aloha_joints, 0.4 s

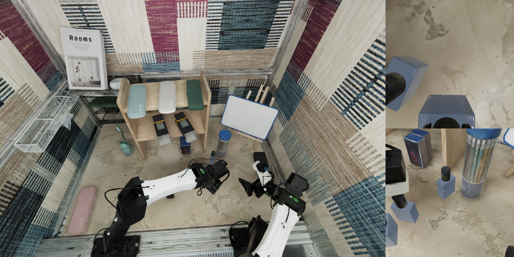R joints -43 41 39 -57 -63 -57, 210 -297 209, 77 48 -41, 53 -85 0, 92. L joints -66 121 104 -50 -9 -17, 225 -145 102, 27 -29 -92, -74 -68 0, 23. Camera -83 -31 900, 64 -4 -77, -6 -100 0
[-1.149, 2.120, 1.822, -0.875, -0.152, -0.297, 0.24, -0.744, 0.713, 0.676, -0.998, -1.095, -1.000, 1.00]

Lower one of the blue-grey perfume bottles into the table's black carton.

[-1.141, 1.847, 1.827, -0.990, -0.176, -0.263, 0.20, -0.744, 0.713, 0.676, -0.998, -1.095, -1.000, 1.00]
